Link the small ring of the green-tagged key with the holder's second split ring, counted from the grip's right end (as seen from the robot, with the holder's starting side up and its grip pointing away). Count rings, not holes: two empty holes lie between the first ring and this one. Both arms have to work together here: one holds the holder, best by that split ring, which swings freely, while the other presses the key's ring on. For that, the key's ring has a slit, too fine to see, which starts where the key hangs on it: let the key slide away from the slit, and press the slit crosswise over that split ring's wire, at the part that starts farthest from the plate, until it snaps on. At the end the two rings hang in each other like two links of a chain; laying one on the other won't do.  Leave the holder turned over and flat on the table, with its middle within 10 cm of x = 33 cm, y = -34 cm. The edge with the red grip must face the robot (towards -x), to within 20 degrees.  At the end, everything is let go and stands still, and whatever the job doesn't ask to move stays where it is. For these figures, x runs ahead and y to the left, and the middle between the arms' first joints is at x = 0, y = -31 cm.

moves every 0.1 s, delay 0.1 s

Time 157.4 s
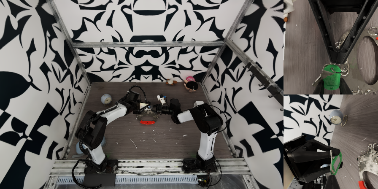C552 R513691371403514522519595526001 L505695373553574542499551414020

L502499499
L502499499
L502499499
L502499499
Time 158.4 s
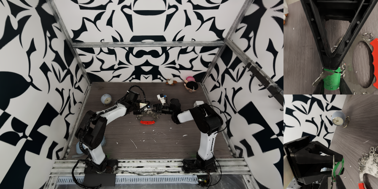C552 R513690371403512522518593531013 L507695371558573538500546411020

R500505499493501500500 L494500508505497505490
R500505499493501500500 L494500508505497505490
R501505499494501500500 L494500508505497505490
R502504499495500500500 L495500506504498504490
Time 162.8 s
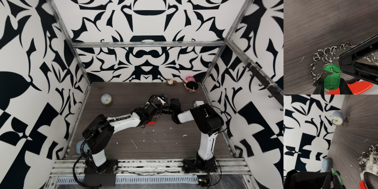C552 R513690371403513522519594528007 L508697364506574567593520470020

R501502498499500500494
R500501497
R500500497
R500500497
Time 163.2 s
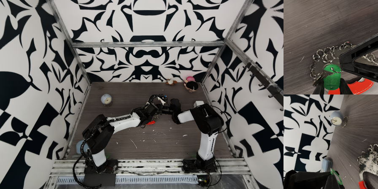C552 R513690371404513523520594527001 L508697364506574567593520470020

hold
hold
hold
hold
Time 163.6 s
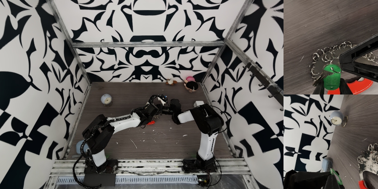C552 R513691371404513523519594527001 L508697364506574567593520470020

L500500501500500500514
L500500500500500500513
L501500500500500500509
R500500502
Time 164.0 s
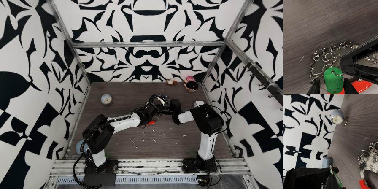C552 R513690370403513522519595527001 L508697364506574567593520470032

R500501503
R500501503
R500501503 L499495497
R500501503 L499491492
R500501503 L499486487499498498500
R500501503 L498480482499497497500
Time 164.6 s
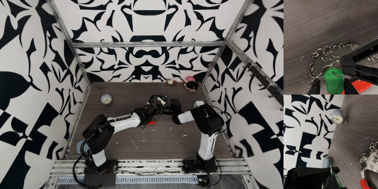C552 R513690370403513521518595527001 L508697363506574567593520470032

R515499501 L501479482498493492500
R530498499 L503478484498490489500
R529498498 L502482490499490490500
R534497498502497497500 L504487492498489488500
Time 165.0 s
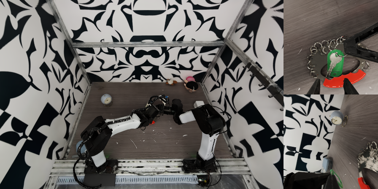C552 R518690371404513524519595526001 L509696359506576565595515474032

R534498496503493495500 L505489493497487486500
R530501494501491495500 L506489494498488486500
R529502496501491495500 L510491493496487484494
R524503496501490494500 L512494492495485482494
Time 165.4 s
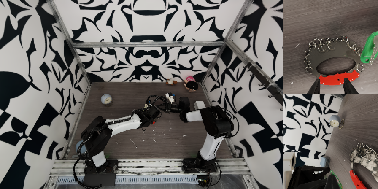C552 R529687373404515524522593530001 L510695358506577564599505485031

R524502495502489494500 L514496492494483480495
R526501496502490494500 L515500492493482479500
R524502494501490495500 L515505492492482479500
R521504491499490495500 L516508492491482479500
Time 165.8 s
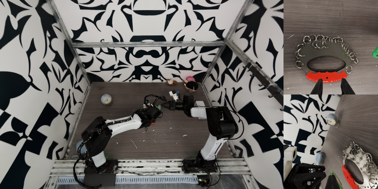C552 R537687376404520520526589537001 L513695357509578562599487502025

R519504489498490496500 L519508494492482478495
R518504489498490497500 L522507496493482478495
R518506489497490497500 L524507498493481477495
R518509488495491498500 L525507500493481477500
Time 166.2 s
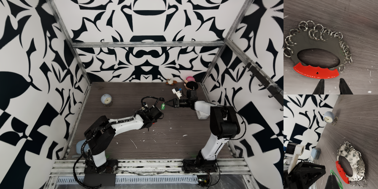C552 R544684378405526517531584545001 L516699355512580559593471521020

R518512487493491498500 L525507500493481476500
R518511486493492499500 L525506500493482476500
R518508487493492499500 L526506500494482476494
R518506487494492499500 L526507500494482477494
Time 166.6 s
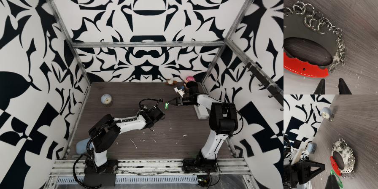C552 R550685380406531512533580550001 L520703356516581557580455540017

R518506488494493499500 L525509501494483478495
R518507488493493498500 L524509502494485480500
R520508488492494498500 L522508504495488482500
R520507489492494498500 L521506505496491485500
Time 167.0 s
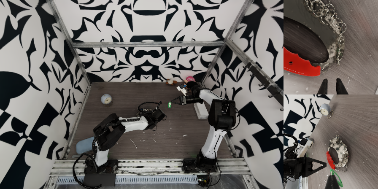C552 R556684381406534509533577555001 L525707356520580556565446554011

R518506488492494498500 L518504505497493488500
R511506487491495499500 L515500504498496491500
R508505486490496500500 L512499504499498493500
R507505487490497501500 L510500504499499495500
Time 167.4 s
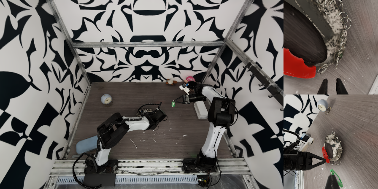C552 R562684382408539506534572560001 L528711358523580556554442561011

R508505489490497501500 L510502505499500496500
R509506491490498501500 L509503505499500497500
R509505490489498501500 L509502505
R509505490489498501500 L509502505
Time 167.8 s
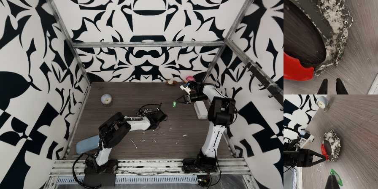C552 R564684383409541504534570562001 L530712358524579556552441561011

R506504490489498502500 L508500505
R503505489489499503500 L506499504
R500505488488499503500 L505497503
R499505488488500503500 L504496503
